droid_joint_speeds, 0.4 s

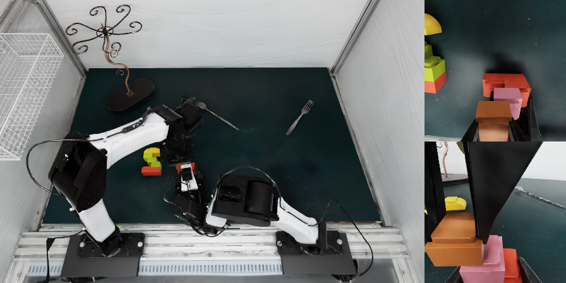R joints 78 134 52 59 68 20, 243 75 37, 98 14 -14, 14 -99 2, 47. L joints -39 104 76 -63 1 -48, 252 100 86, -2 -1 -100, 16 -99 0, 29. Camera -115 -15 861, 50 1 -87, -1 -100 -1

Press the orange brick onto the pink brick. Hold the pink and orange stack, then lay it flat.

[0.00, 0.00, 0.00, 0.00, 0.00, 0.00, 0.56, 0.01, 0.00, 0.00, 0.00, 0.00, 0.01, 1.00]
